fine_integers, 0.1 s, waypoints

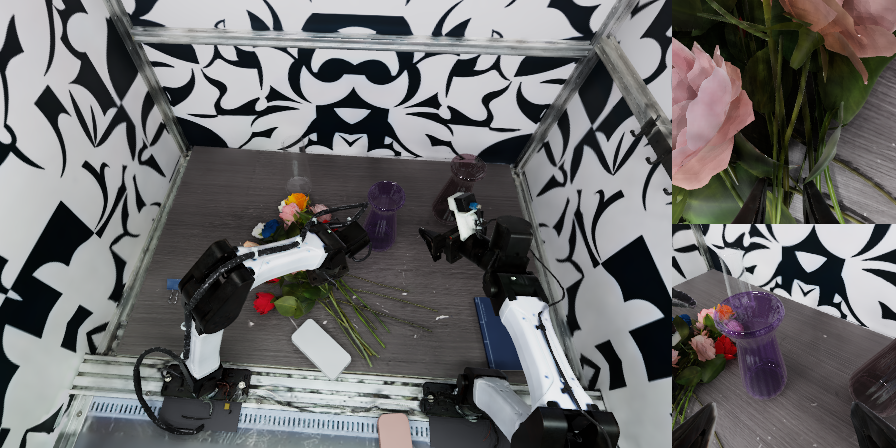R 336 -215 238, 76 53 -38, 57 -82 0, 91. L 281 48 46, 22 10 -97, 43 -90 1, 23. Camera -121 -2 928, 54 3 -84, 6 -100 1
33563,-21491,23780,-22578,-7115,-15119,9059,28085,4778,4625,-30000,-6726,-3736,2327

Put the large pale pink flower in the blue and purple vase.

33563,-21491,23780,-22554,-7077,-15233,9104,27794,5063,4177,-29828,-6629,-3511,2208
